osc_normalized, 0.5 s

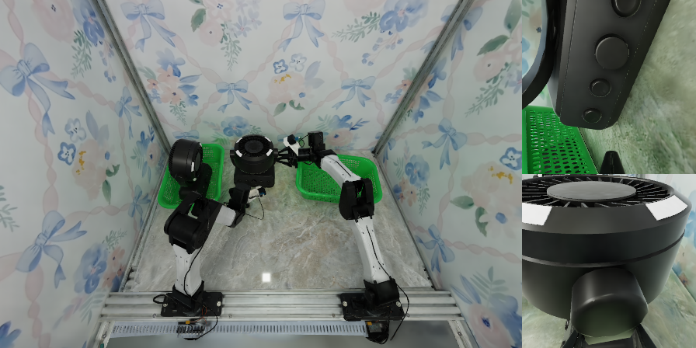R 572 -6 151, 10 97 -23, 99 -10 0, 35. L 453 169 50, 86 4 -51, -48 -26 -84, 0. Camera -114 76 882, 63 0 -78, 0 -100 0

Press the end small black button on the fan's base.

[0.000, 0.000, 0.000, 0.000, 0.000, 0.000, 1.00, 0.078, 0.029, -0.062, 0.053, 0.006, -0.003, 1.00]
